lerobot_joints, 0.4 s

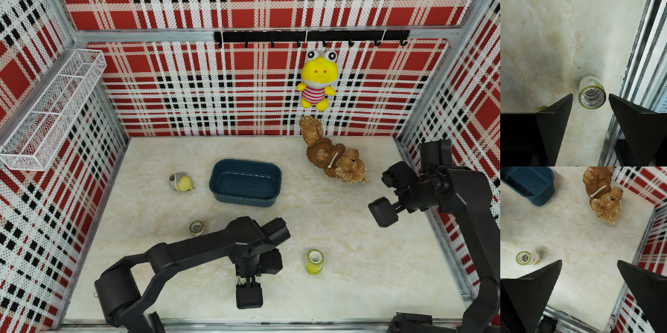R joints -5 74 76 -66 -9 -32, 295 -304 228, 43 12 -89, 45 -89 10, 86. L joints -57 95 66 -62 0 29, 157 69 78, 0 1 -100, -100 -7 0, 56. Camera -122 55 877, 64 0 -77, -1 -100 -1
{"right_j1.pos": -5.4, "right_j2.pos": 74.5, "right_j3.pos": 76.0, "right_j4.pos": -66.3, "right_j5.pos": -9.3, "right_j6.pos": -31.6, "right_grip.pos": 100, "left_j1.pos": -56.6, "left_j2.pos": 95.3, "left_j3.pos": 66.2, "left_j4.pos": -61.6, "left_j5.pos": -0.3, "left_j6.pos": 29.3, "left_grip.pos": 65}

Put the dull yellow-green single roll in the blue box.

{"right_j1.pos": -5.4, "right_j2.pos": 74.5, "right_j3.pos": 76.0, "right_j4.pos": -66.3, "right_j5.pos": -9.3, "right_j6.pos": -31.6, "right_grip.pos": 100, "left_j1.pos": -56.7, "left_j2.pos": 92.1, "left_j3.pos": 70.1, "left_j4.pos": -67.1, "left_j5.pos": -0.4, "left_j6.pos": 22.8, "left_grip.pos": 65}
